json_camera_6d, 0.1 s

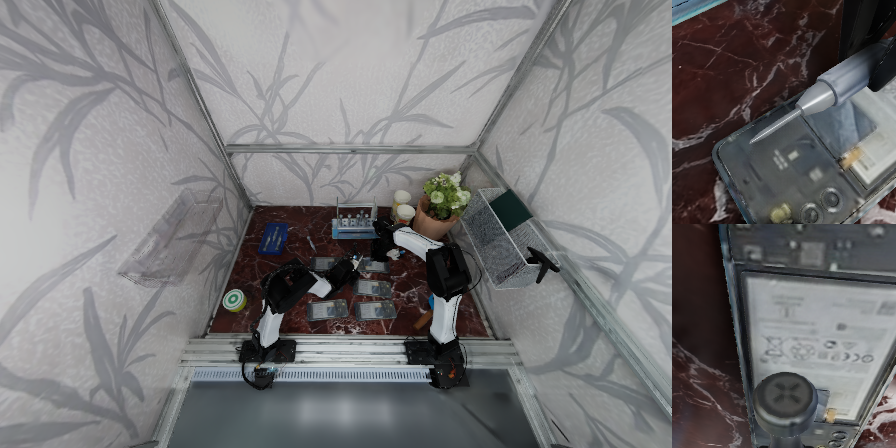R 171 160 956, -27 55 79, -3 81 -58, 14. L 91 209 957, 51 -15 85, 78 49 -39, 4. Camera 895, 0 -63 -77
{"right": {"position": [0.171, 0.160, 0.956], "rotation": [0.961, 0.180, 0.209, -0.026, 0.814, -0.580], "gripper": 0.014}, "left": {"position": [0.091, 0.209, 0.957], "rotation": [0.362, -0.857, -0.367, 0.779, 0.494, -0.387], "gripper": 0.004}}

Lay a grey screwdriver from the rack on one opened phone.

{"right": {"position": [0.178, 0.175, 0.951], "rotation": [0.966, 0.187, 0.178, -0.035, 0.778, -0.627], "gripper": 0.007}, "left": {"position": [0.089, 0.212, 0.959], "rotation": [0.375, -0.859, -0.348, 0.779, 0.496, -0.384], "gripper": 0.004}}
